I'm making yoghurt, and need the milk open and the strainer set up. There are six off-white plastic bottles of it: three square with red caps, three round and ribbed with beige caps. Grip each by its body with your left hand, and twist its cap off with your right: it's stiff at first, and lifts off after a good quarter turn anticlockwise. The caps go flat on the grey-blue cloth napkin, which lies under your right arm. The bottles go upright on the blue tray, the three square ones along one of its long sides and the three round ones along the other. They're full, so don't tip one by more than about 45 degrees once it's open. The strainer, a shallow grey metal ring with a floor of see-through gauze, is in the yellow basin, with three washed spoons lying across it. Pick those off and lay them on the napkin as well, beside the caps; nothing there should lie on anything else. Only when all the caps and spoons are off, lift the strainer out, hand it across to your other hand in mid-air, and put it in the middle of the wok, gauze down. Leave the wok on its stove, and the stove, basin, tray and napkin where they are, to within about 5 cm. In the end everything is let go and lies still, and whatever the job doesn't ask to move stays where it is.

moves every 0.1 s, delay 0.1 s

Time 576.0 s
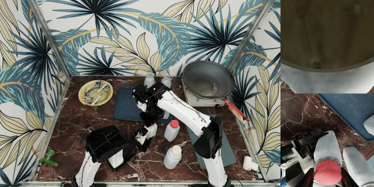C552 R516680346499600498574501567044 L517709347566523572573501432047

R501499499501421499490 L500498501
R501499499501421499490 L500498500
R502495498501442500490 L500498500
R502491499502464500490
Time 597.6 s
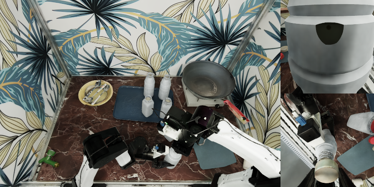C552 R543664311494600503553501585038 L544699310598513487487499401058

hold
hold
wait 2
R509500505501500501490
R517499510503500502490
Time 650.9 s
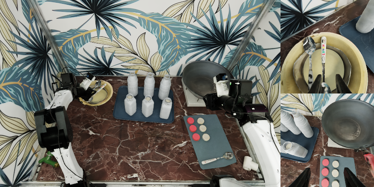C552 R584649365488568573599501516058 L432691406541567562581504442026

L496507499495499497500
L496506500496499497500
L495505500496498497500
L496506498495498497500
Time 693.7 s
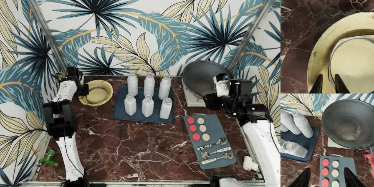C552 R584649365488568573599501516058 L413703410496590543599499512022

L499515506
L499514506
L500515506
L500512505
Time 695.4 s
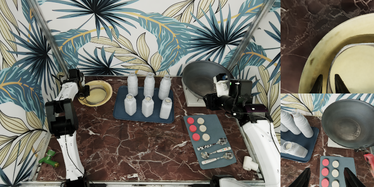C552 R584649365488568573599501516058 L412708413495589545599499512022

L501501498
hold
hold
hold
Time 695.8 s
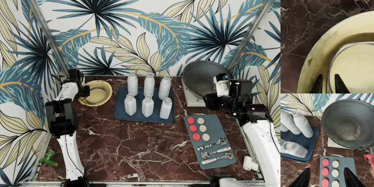C552 R584649365488568573599501516058 L412709413495589545599499511022

R500500500500500500476 L499499499499500500477
R500500500500500500476 L498499499499500500477
R500500500500500500487 L498498500500500499492
L497497499
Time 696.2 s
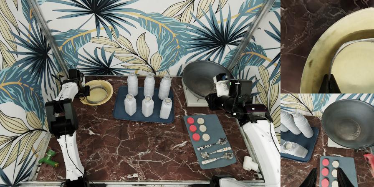C552 R584649365488568573599501516035 L412709413496589544599499511004

L497484501501500501500
L497470503503500501500
L497455504505500501497
L497442506507500501497
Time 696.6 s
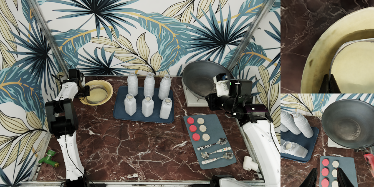C552 R584649365488568573599501516035 L412708412496590543599499511004

L497436508509500501497
L498428507510500501497
L499423503509500501497
L504419498509501501497
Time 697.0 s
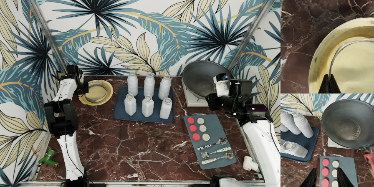C552 R584649365488568573599501516035 L412701413496590543599500511003

L509418493509501501497
L516422488508502501497
L522426486507503500497
L527431485507504500497
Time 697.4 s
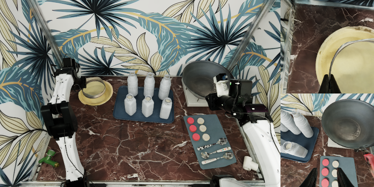C552 R584649365488568573599501516035 L413686410495590544599500511003

L532435483507505499497
R495501499499500500500 L533438481507505499497
R489501497 L533438480508505499497
R484501495497500499500 L534440480508505499497
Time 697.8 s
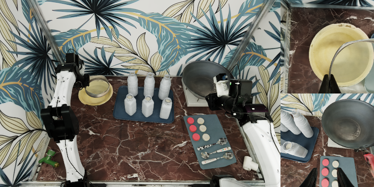C552 R583649365488568573599501516035 L422676405498590543600500505003

R480502493496500499500 L534442479508504499497
R480501493496500499500 L536446478508504499497
R481501494496501499500 L536449477508503499497
R481502494496502499500 L536453476507503498497
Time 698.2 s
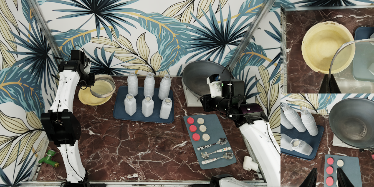C552 R576649363486569571598500520035 L433667400500590544600501497003

R482503494495502499500 L536458475506503498497
R482503494495503499500 L536464474505503497497
R483502494495503499500 L537469473505503497497
R482502493495502499500 L538471473505503497497
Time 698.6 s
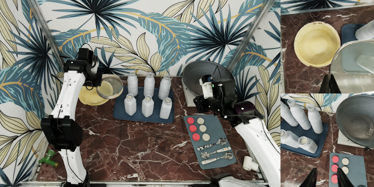C552 R568649361485572568598500522035 L445660394503589545600501491003

R483502493495502498500 L538471474506503497497
R482502493496502498500 L538471475507503497497
R482503494496503498500 L537474475506503497497
R482503494496503498500 L536476475506503496497
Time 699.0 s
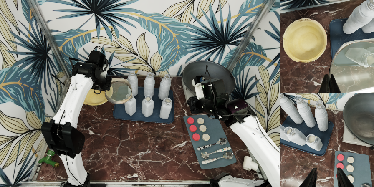C552 R561649359484574565597501524035 L458659386506590544599501484003

R483503494496503498500 L536477476506502496497
R483502494496503498500 L536479476506502496497
R483502494496502498500 L537479477507502496497
R483502494496502498500 L536482477506502496497
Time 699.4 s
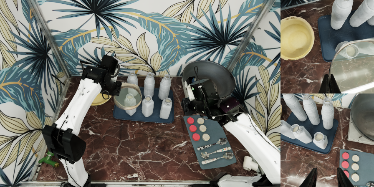C552 R553650357484577562597501525035 L471659379509590543597501477003

R483503494495502498500 L535484477505501496497
R482503493495502498500 L535486479505501495497
R482503493496502498500 L535488478505501495497
R490503495497503498500 L522485485506499495497
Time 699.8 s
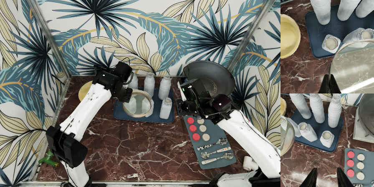C552 R546650355483579559596501526035 L483661371510591540595502470003

R492503495497503497500 L521483488506499495497
R492502496497503497500 L519481491507499494497
R490502496497502497500 L520482490506499494497
R494503497498502497500 L516483492506499494497
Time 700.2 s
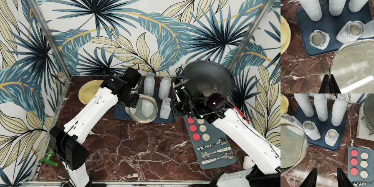C552 R541650353483580557596502527035 L491664366511592538594503467003

R497503498498502497500 L514482493506499494497
R497502498499502498500 L511483495506498495497
R496501498499502498500 L511483496506498495497
R496502498499502498500 L512483496506499494497
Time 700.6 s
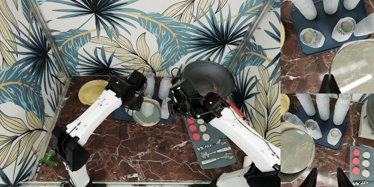C552 R539651352483581556596502526035 L495664363511592538594503465003

R497502499499501497500 L511484496505499494497
R497502499499501497500 L510485497505499494497
R497502499499501497500 L510484497505498495497
R497502498499502497500 L510485497505499495497
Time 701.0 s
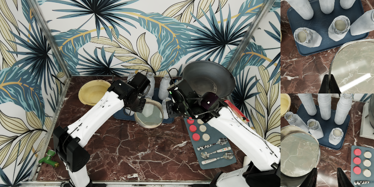C552 R537651352483582555596502527035 L497665362512592537593503464003

R499502499499502497500 L508484499505498495497
R501502500499502498500 L505484501504498495497
R502502500499502498500 L503484502504497495497
R502502500 L503484502504498495497
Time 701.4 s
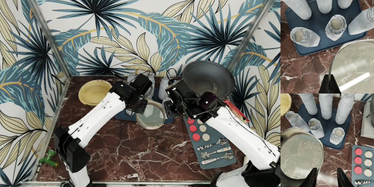C552 R536651352483582555596502527035 L499665360512592538593503463003

R502502500 L503485502504498495497
R502501500 L503484502504498495497
L503485502504498495497
L503485502504499495497
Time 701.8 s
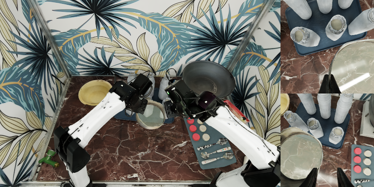C552 R537651352485582555597501525035 L499665361512592538593502464003

L502486502504499496497
L502488501503500497497
L501491500502500498497
L501497500
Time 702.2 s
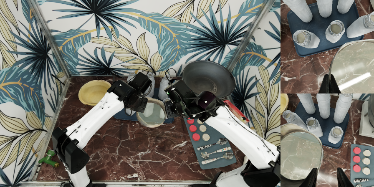C552 R537651351486583555597500525035 L499661361515590541594500466003

hold
L500503500
L500503500
L500503500
L500503500
L500503500
L500503500
L500503500
L500503500
L500502500
R495506504 L500502500
R491511507 L500502500
R489517511 L500502500
